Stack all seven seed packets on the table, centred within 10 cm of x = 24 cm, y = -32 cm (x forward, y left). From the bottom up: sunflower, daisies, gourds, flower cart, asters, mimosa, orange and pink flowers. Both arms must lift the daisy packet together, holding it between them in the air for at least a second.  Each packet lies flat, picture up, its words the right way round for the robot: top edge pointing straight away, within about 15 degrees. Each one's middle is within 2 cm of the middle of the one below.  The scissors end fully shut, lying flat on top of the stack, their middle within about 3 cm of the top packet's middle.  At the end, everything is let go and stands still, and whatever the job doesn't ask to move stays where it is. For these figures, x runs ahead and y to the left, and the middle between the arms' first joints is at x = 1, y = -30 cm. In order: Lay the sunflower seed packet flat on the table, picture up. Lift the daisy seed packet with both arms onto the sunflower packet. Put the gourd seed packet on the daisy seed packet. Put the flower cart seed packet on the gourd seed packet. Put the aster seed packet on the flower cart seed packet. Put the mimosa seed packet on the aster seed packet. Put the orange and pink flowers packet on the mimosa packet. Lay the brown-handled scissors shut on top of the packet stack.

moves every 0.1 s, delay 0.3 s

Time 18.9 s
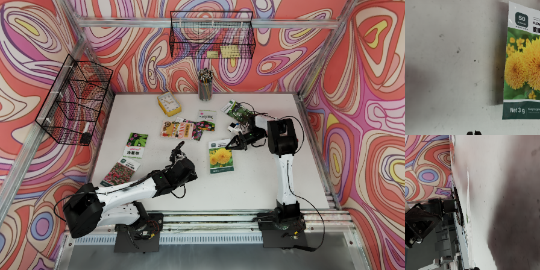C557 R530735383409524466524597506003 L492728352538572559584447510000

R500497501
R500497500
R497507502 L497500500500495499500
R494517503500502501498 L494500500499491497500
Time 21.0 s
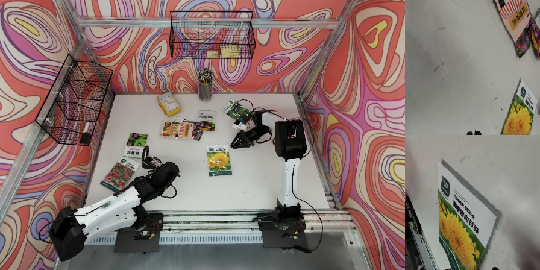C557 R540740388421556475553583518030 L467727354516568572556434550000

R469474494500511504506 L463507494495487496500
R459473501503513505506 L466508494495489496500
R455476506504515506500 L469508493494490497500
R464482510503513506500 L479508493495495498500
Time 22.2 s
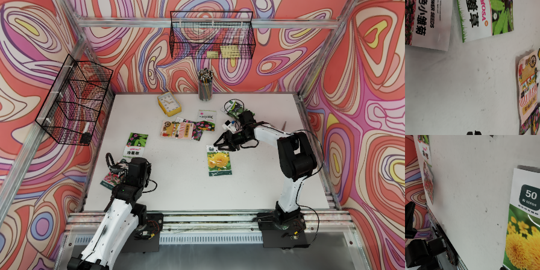C557 R516726380415552493553585500042 L436727355491569572522431569000

R456480503506513505500 L487500499499498496500
R468481508506511505500 L494499500500500496500
R469481507507510505500 L494499501500499496500
R467482504507510505500 L491498502500498496500
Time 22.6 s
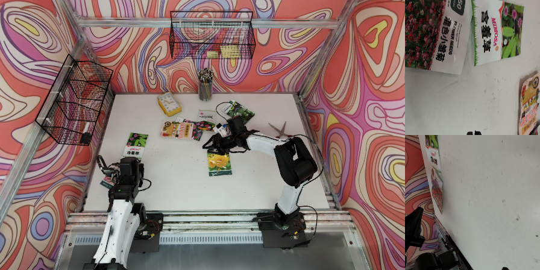C557 R503725375415552499552585495043 L428728354486571569513432572000

R461483499507509504500 L485497502500495496500
R465483499506507505500 L489495503501497497500
R465483501506508505500 L490492505503498498500
R463483504506509506500 L489489507504497498500
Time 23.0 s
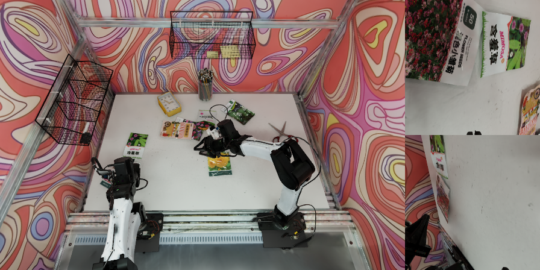C557 R493724372415552504552585492043 L423729353484573567506433574000

R457483502507509506500 L484489507504495497500
R461483503507507506500 L488488507504497498500
R459485505506507506500 L488487508504497498500
R458486505506507506500 L487486509505496498500
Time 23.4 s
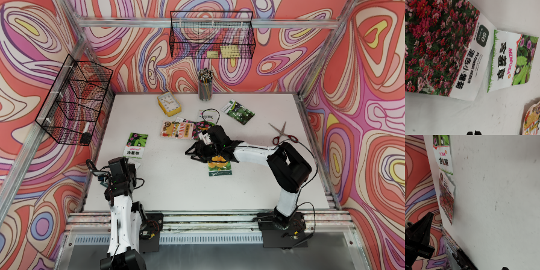C557 R484723366415553507552585490043 L419731353482575564499435576000

R452486501506507506500 L484486509504494498500
R460486500506506506500 L487487508504496499500
R459485503505508507500 L487486508505495499500
R457486506505510507500 L484486508505494498500
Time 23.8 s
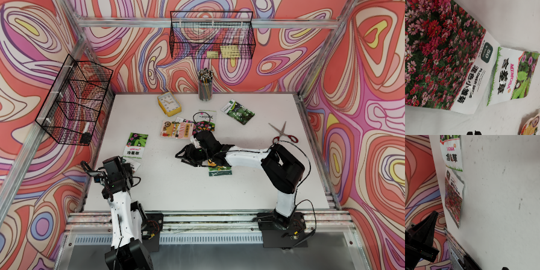C557 R473722362415552510551585490043 L414731353479576562492436576000

R452486506505511507500 L482486507504492498500
R449487500505511508500 L482487508504491497500
R450487500505513508500 L482487508505490497500
R456488504505513508500 L484487507505491497500
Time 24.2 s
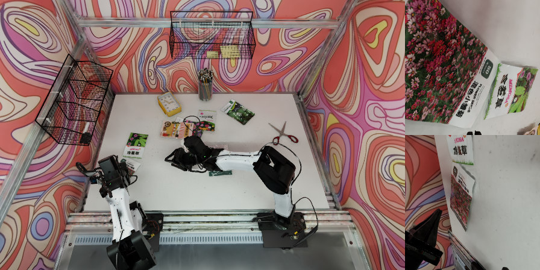C557 R462721357415552513550586489043 L409731353476577559485437576000

R456489505504514508500 L483487507504490497500
R458490506504514508500 L483487507504490498500
R464490507504512508500 L485487507504491498500
R469494505504512507500 L485488505504490499500
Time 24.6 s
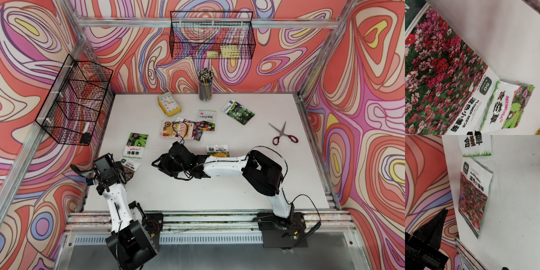C557 R448721352416550520548587487043 L405731353473578556476438575000

R473496506503512506500 L486488505504490499500
R473497507503511506500 L486487505504490499500
R478497507503509506500 L487488505503491499500
R483499507503509505500 L489488504503492499500
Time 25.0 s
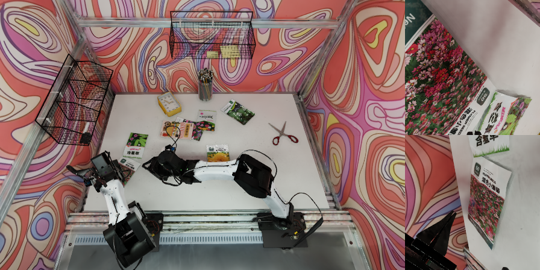C557 R439721351416548527545588485043 L402731353471580553467440573000

R486501508503508505500 L490489504503493500500
R485501507503508505500 L491489503503493500500
R485501506503507506500 L491490503503493500500
R485500506503507506500 L491489503503493500500
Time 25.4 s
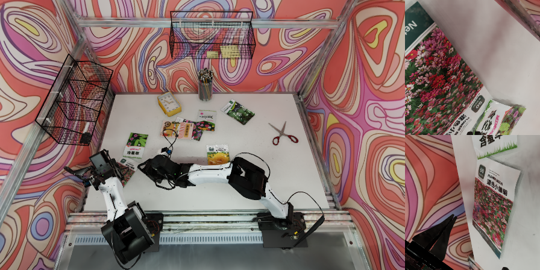C557 R434722350418546533543589483043 L400731354469580551461440570000

R484498506503507507500 L492490504503493499500
R485494507503506507500 L493489504503494500500
R487491507503505507500 L494490504503496500500
R489490507503504507500 L495490504503497501500
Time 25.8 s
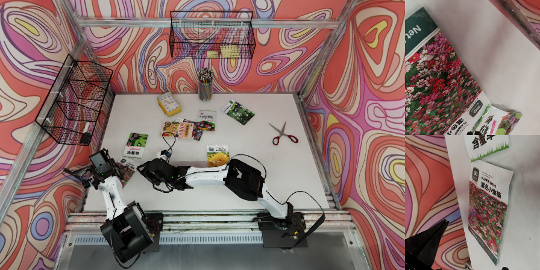C557 R433725349420547536543588481043 L399731354468581549457441568000

R490490508503504507500 L496490504503498501500
R490491507503503507500 L496490504
R490491507503503507500 L497491504
R491492505503502506500 L498494502
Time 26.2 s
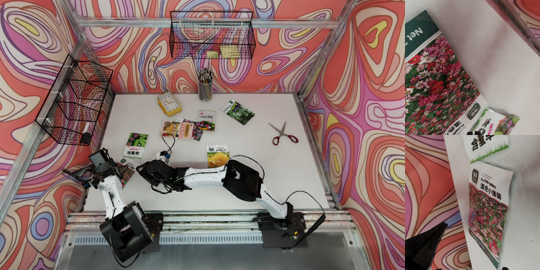C557 R432726349420547538542588480043 L398730354466581548454441567000

R494494503502502504500 L499498501
R496495502
R498497500
hold
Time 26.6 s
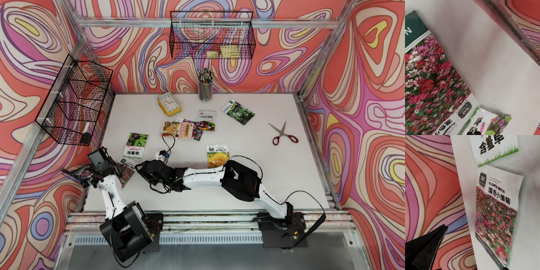C557 R430725351419543540538590481043 L397728355465579550454439565000

hold
R501503500
R501503499
R501502499
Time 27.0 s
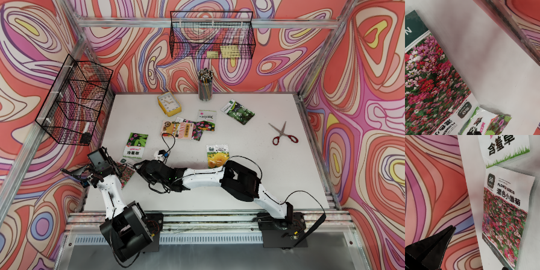C557 R429723351419540542536592482043 L397728355465579550454439565000

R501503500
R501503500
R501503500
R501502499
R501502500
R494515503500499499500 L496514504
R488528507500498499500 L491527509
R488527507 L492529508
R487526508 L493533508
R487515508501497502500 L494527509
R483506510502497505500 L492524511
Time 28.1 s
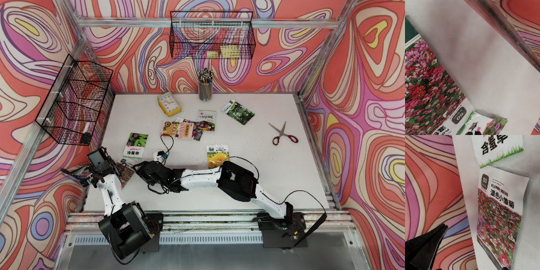C557 R427729352419542541538591481043 L395731356464579550454439564000

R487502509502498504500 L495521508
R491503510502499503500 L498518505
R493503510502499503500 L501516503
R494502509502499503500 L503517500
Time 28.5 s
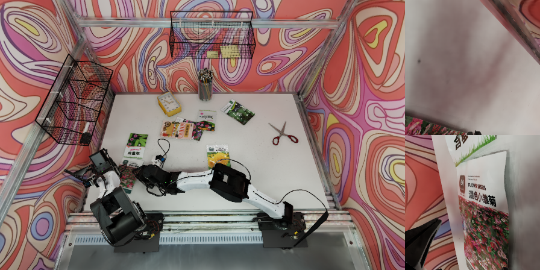C557 R423739352419544539540590481043 L392740359465580548453440564000

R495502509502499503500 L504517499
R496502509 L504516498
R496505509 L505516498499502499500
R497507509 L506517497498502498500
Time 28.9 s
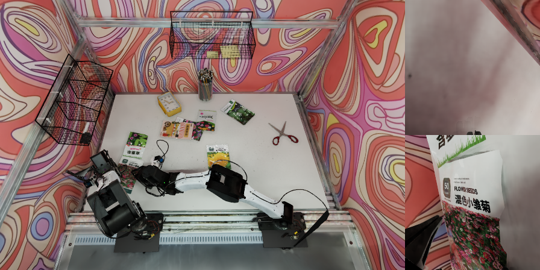C557 R421742352418543539539590481043 L391743360463579550453438563000

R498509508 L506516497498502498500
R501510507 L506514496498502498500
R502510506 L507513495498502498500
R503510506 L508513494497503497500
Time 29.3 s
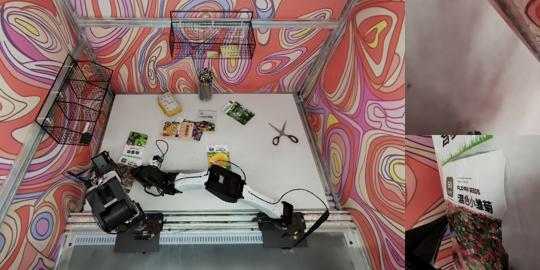C557 R419741353417540539536592482043 L390745361463578551454437563000

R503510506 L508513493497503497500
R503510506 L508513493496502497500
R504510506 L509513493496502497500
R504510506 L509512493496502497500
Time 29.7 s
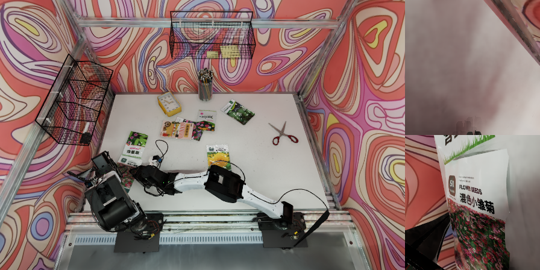C557 R419741353417539539535592482043 L390745361462577552455436562000

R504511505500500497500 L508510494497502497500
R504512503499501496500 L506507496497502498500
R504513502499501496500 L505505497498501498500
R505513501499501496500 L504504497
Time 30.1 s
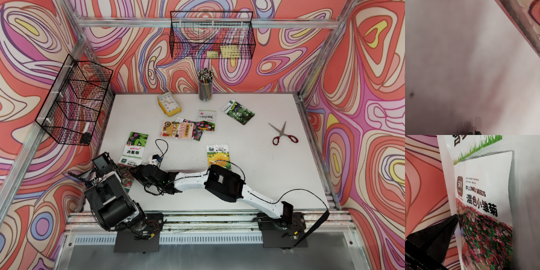C557 R418741354416538538534593483043 L391747360463578551455437563000

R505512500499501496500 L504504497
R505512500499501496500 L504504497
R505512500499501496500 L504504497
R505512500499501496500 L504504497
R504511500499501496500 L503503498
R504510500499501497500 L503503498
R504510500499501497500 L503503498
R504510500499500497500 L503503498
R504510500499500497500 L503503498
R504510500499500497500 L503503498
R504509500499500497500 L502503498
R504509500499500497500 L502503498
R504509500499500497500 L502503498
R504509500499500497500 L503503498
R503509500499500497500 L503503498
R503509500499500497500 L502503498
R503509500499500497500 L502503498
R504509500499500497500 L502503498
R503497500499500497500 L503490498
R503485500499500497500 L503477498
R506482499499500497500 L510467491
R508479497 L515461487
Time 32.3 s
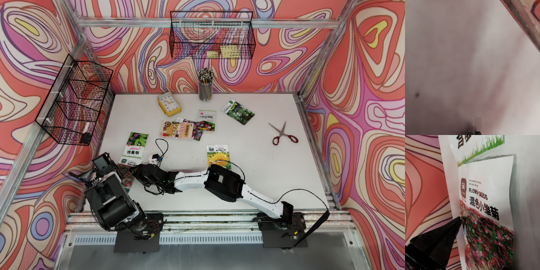C557 R418741355416537539534593484043 L391747360463578551455437564000

R508475496500498500500 L516457485502499503500
R504473496 L506462492504498505500
R506461493501497504500 L504460493505498507500
R511452491501496505500 L503453494507497509500
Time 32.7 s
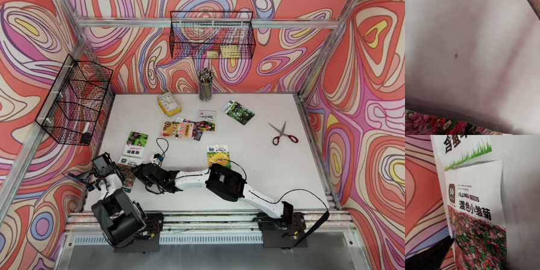C557 R421742355418543539539590482043 L398743354470583547453444568000

R512447489501496506500 L495449503509497511500
R506442489502495508500 L485452511510496512500
R498437490503495512500 L477460515509495512500
R494435490503495513500 L476464517509496512500
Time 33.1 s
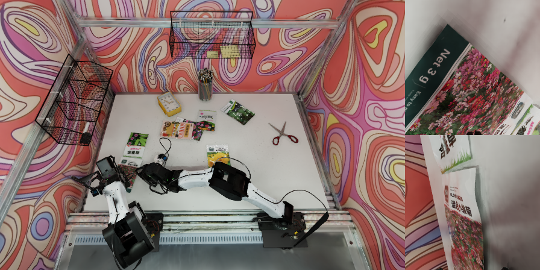C557 R427742354421548538544588481043 L407739347476586545452449572000

R490433491503495515500 L474462520511496513500
R488432492503495516500 L471461524513496514500
R487429493504495517500 L470463527513497514500
R484429493504495518500 L470464526514497514500
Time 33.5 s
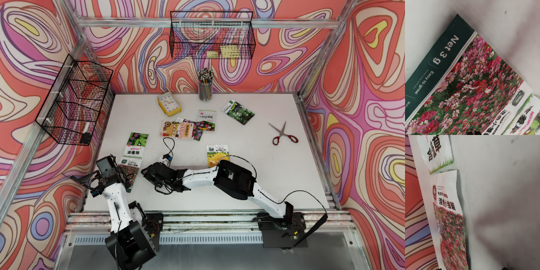C557 R433742353424554537550584480043 L409736345478588542451452573000

R482429494504495518500 L470463526514497515500
R479429495504496519500 L470461527516497516500
R479429495504496519500 L471461527516497516500
R479429495505496519500 L471460527516497516500
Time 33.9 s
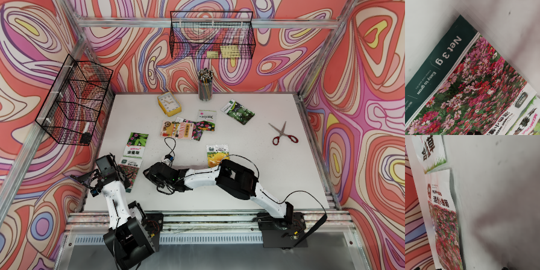C557 R436742352425556536552583479043 L409737345479589540451455574000

R479429495505496519500 L471461526515497516500
R479430496505496520500 L473464524514497515500
R481430498505497520500 L476473521512497512500
R485434499505497519500 L480483518509498508500
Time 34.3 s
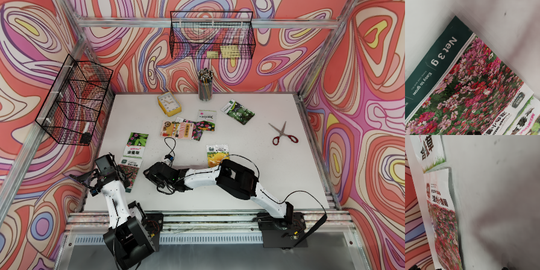C557 R436742352425556535552583479043 L408735346478588542451453573000

R488447500505498516500 L485490515506499505500
R491464500504499512500 L489492513505500504500
R492477501503500509500 L492493512505500504500
R493481502503500509500 L493492510505500503500
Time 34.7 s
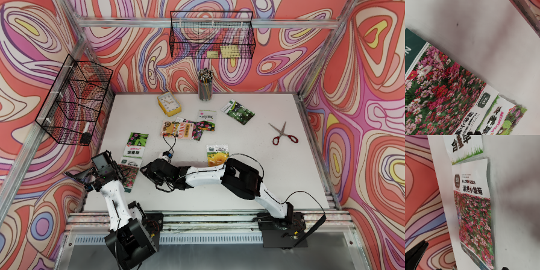C557 R434731351420550534546587481043 L403729350469582548454443568000

R492480502503500509500 L494492509505500503500
R492480501503500509500 L494493509504500503500
R492480501503500509500 L495493509504500503500
R493482502502500508500 L496494508504500502500
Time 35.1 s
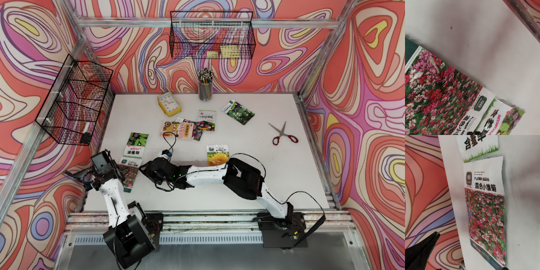C557 R434728351419548534545588482043 L402729351469582548454443568000

R495486502502500506500 L497495506503500502500
R497490501501500504500 L499497503
R498493500 L500499502
R500496500
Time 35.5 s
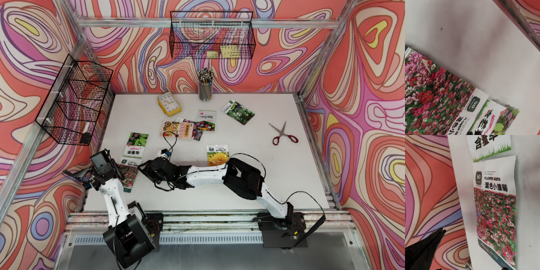C557 R433726351417544534540590483043 L400728352467580550455440567000

hold
hold
hold
R501503500
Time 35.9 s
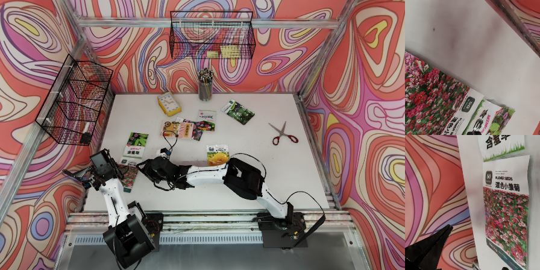C557 R432723351416541535538591484043 L400728353466579551456439566000

R500503500
R500502500
hold
R500502500
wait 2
R495516503500498499500 L498515503
R490529506500497499500 L496529507
R490529505500497499500 L496528506
R487537506500497499500 L496531506
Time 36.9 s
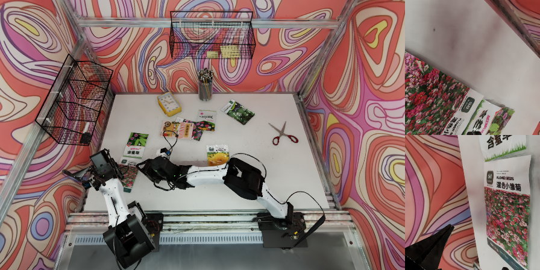C557 R432723351415541535537591484043 L400727353466579551456438565000

R488538508500497499500 L495523509
R486533509501497501500 L494522511503501502500
R489526508501497501500 L496518507
R490523506 L497514506
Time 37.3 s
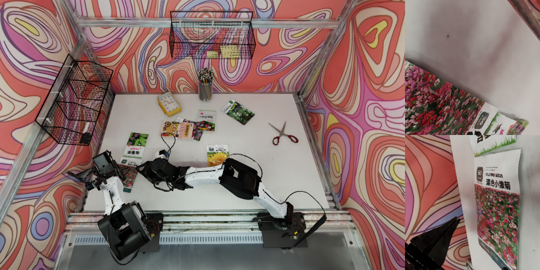C557 R430729351415542531539591484043 L399737354467581549454441567000

R490519506 L498511504503501502500
R490519505 L500513502
R492521505 L502514499
R493523505 L502513499
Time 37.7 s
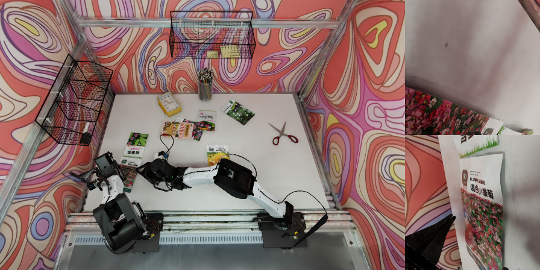C557 R428736352414542529540591485043 L397742356466580550455440566000

R493522505 L502513499
R493521506 L502513499
R494520506 L502512499
R495517505 L502509498
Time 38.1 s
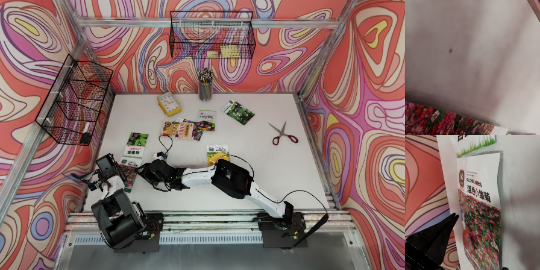C557 R426738353414542529539591485043 L397745357466579550455439565000

R496516505 L503507497
R497514505 L504507496
R497514504 L504507496
R497514504 L504507496
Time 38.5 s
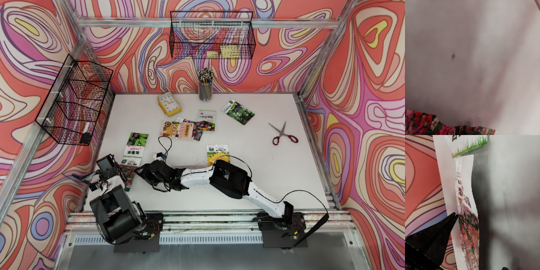C557 R425740353414542529539591485043 L397746357465579551455438565000

R497515504 L504506496
R499514504 L505506496
R500509503 L505506496498501498500
R501507501 L505506496497501498500
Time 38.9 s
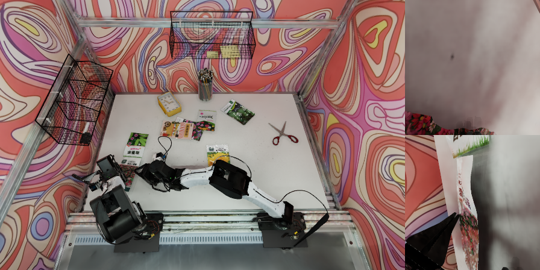C557 R425741353413541529538591486043 L396747358465578552456437564000

R501507500 L504506496497501498500
R502507499 L504506496497501498500
R502507499 L504506496497500498500
R502506499 L503506495497500498500
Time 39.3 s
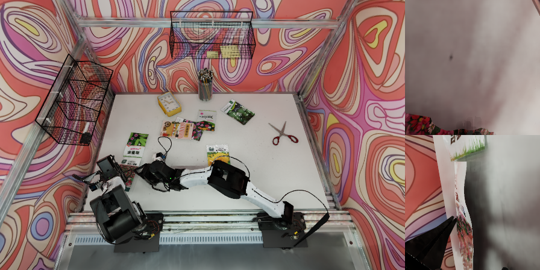C557 R424742354413539529537592487043 L396747358464577552457437564000

R502506499 L503505496498500498500
R502506500 L503504496
R502506499 L503504496
R502506499 L503504496
R502506500 L503504496
R502506500 L502504496
R502506500 L502504496
R502506499 L503504497
R502505499 L504504497
R502506500 L503504497
R502505500 L502504497
R502505500 L502504497
R502499500 L503504497
R502494500 L503504497
R496494502 L503504497
R491496503 L503504497
R483496506 L503504497
R477496509 L502504497
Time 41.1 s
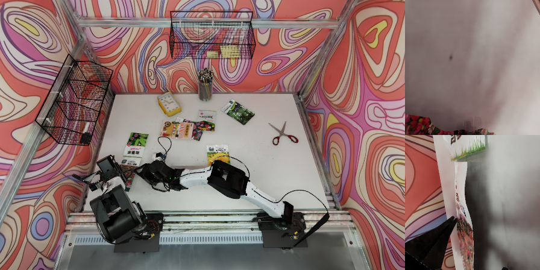C557 R424742354413540529538592487043 L396747358464577552457437564000

R476496509 L502500497
R477497509 L502496497
R487495505501501501493 L503489497
R495493502501501502493 L501482498
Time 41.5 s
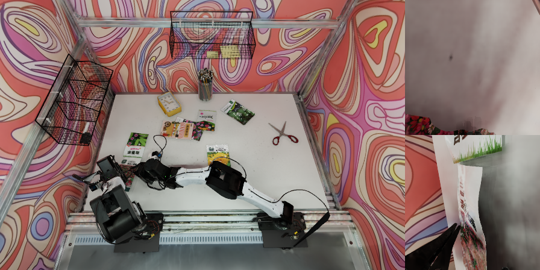C557 R418742356414541529539591486043 L396747358464577552457437564000

R501491500501501503460 L499474501
R501488500502501505463 L495465505
R500482501503501507486 L491459510504499504500
R506493500500501503500 L490457511505499504500
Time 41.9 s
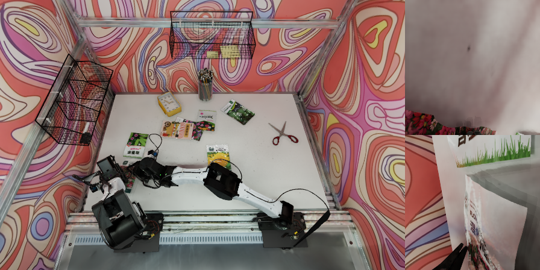C557 R414743358414542529540591486026 L399746355468581549455441567000

R505488500 L487453517508499506500
R505483500 L483449522511499508500
R511470500498493501497 L487440518515506508514
R517458499498485502497 L492433513519514507511
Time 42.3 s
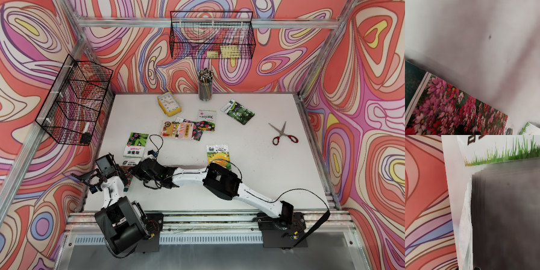C557 R414742358412536530535593490005 L402743351474587542452450572000

R527452503498479504497 L496432507522519508520
R532448506499476507497 L500437504522522509511
R526448503501479509497 L501448506519520509506
R526448502502480511497 L502454508518519510512
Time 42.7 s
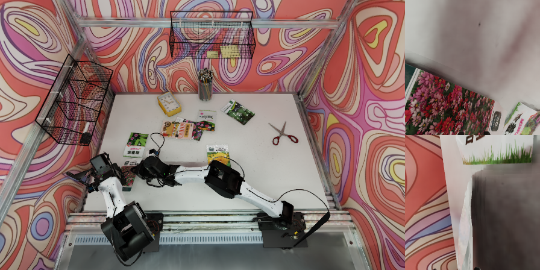C557 R418741358411539523538592490004 L403735348479586547455449573014

R527447500504480512497 L501455509519519511512
R532446502504480513497 L499455507520518512506
R524446501505483514497 L494456509518515514500
R524448507505485514497 L496458510518516515512
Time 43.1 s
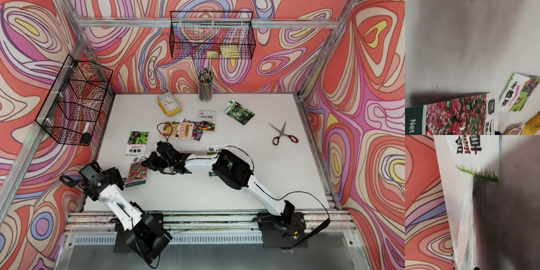C557 R430740363409542506541591492004 L409729344491582557464444574030

R524450510506486514497 L499460510518517516512
R528451513506487513497 L500462508519517516506
R522451511507490513497 L495464509517515517500
R523454512507488513497 L497466510518516518500
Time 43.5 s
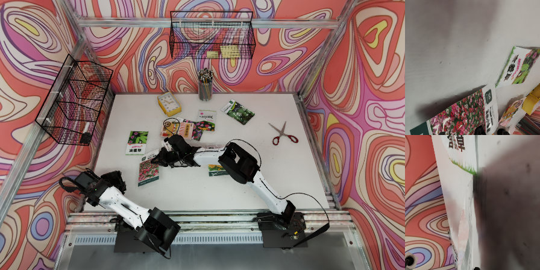C557 R441739367409540493541591494004 L414726341502576565471439573042

R524458510507485513497 L499468511519518519500
R523460509507485513497 L497470510519516519500
R522471508507482514497 L498476515520517518500
R520483505508478514497 L500482519520518518500
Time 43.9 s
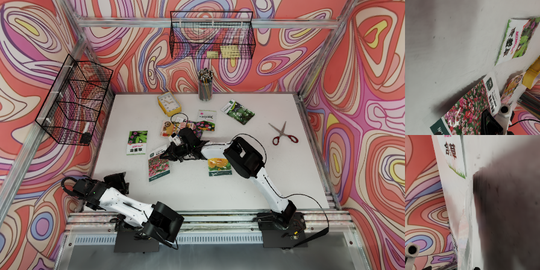C557 R451739373409538485539592495004 L419724340512570571480432570045

R511484499508480513497 L496485518517514517500
R502482496507485511497 L494488525518515518500
R498477493506491509497 L491489534521516520500
R495477495505494508497 L494492542523518520500
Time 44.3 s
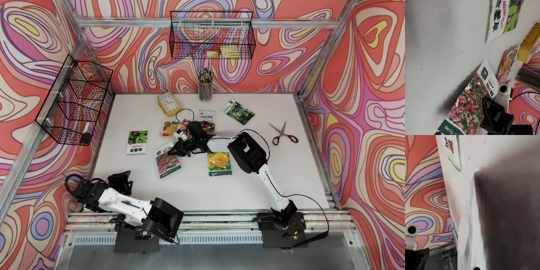C557 R460740377410533473535594499004 L425722341522561576491424564045

R494476496505495508497 L492492547526517520500
R494476497506496508497 L492494548526517517500
R493476498506496508497 L493495547525516515500
R493477499506497508497 L490492542523513514500
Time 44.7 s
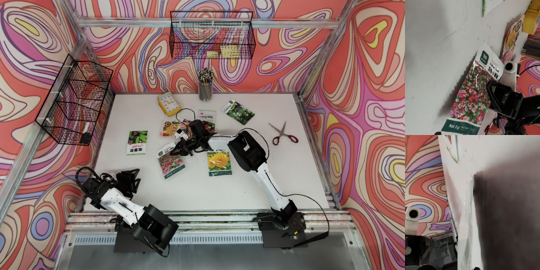C557 R462741377411531468532595502004 L432727346537555575504418557045

R493478500506498507497 L487491538523510514500
R494480501505499506496 L484490535522508513500
R495483501504499504496 L484491532521507513500
R497486501503500503496 L485490530521507513500
